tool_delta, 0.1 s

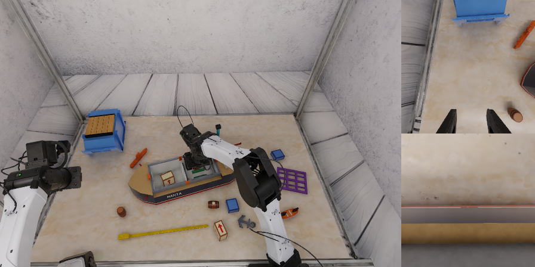R -20 823 552, -9 95 30, 96 1 28, 61. L -429 665 392, -14 84 53, 99 8 14, 33. Camera 865, 0 75 66, 100 1 0

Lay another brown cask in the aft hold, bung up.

R504500488500500500501 L500500500500500500501
